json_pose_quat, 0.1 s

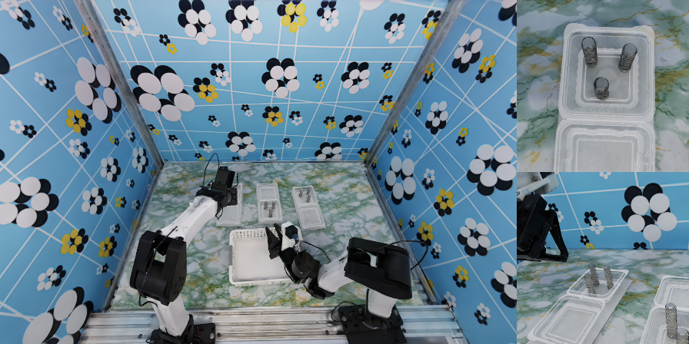R 279 -9 158, 93 38 1, 37 -91 -20, 34. L 450 157 144, 61 -4 -79, -7 -100 0, 50. Camera -74 84 878, 66 -7 -75, -10 -99 1
{"right": {"position": [0.279, -0.009, 0.158], "rotation": [0.205, -0.699, -0.066, -0.682], "gripper": 0.034}, "left": {"position": [0.450, 0.157, 0.144], "rotation": [0.011, 0.946, -0.033, 0.322], "gripper": 0.050}}

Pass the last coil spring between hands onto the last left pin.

{"done": true}
